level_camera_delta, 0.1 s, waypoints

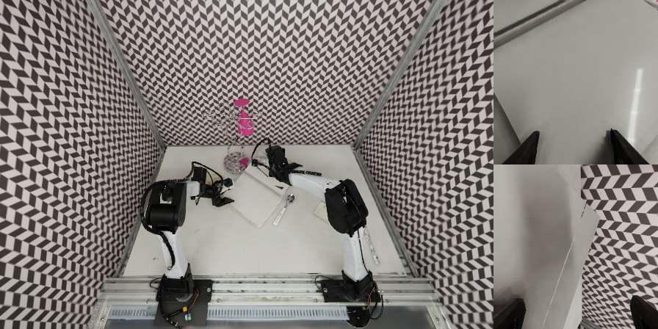R 130 756 642, 4 56 83, 2 -83 56, 90. L -92 860 503, 78 59 20, 20 7 -98, 64. Camera 881, -1 78 63, 100 1 0

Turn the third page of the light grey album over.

R501524502494498500501 L499504499498499502501
